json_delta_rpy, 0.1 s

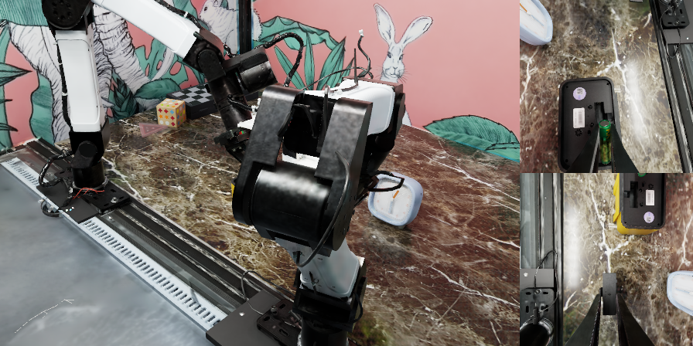R 147 -191 108, 8 41 -91, 100 1 10, 19. L 200 10 87, -6 -56 -83, -100 5 3, 13. Camera -406 -567 579, 62 59 -51, 69 -73 0

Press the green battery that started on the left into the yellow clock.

{"right": {"grip": 0.18}, "left": {"position": {"x": 0.2, "y": -2.3, "z": -1.8}, "rotation": {"roll": -0.3, "pitch": 0.1, "yaw": 0.8}, "grip": 0.10}}
